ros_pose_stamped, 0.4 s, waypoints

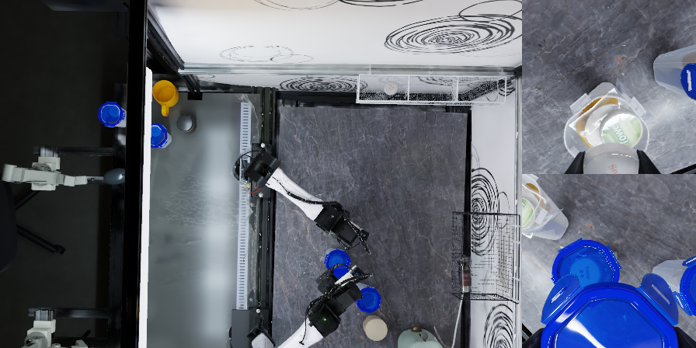R 267 -58 237, 29 30 -91, 73 -68 1, 86. L 263 125 185, 25 -13 -96, -38 -92 3, 39. Camera 23 256 2016, -1 2 -100, 100 2 -1
right_pose: {position: {x: 0.2667, y: -0.0578, z: 0.2366}, orientation: {x: -0.896, y: -0.390, z: -0.195, w: 0.082}}
right_gripper: {position: 0.0856}
left_pose: {position: {x: 0.2631, y: 0.1250, z: 0.1848}, orientation: {x: 0.971, y: -0.191, z: 0.137, w: 0.040}}
left_gripper: {position: 0.0390}

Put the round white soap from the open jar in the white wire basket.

right_pose: {position: {x: 0.2671, y: -0.0578, z: 0.2367}, orientation: {x: -0.896, y: -0.391, z: -0.194, w: 0.084}}
right_gripper: {position: 0.0797}
left_pose: {position: {x: 0.2636, y: 0.1247, z: 0.1923}, orientation: {x: 0.969, y: -0.190, z: 0.151, w: 0.048}}
left_gripper: {position: 0.0326}
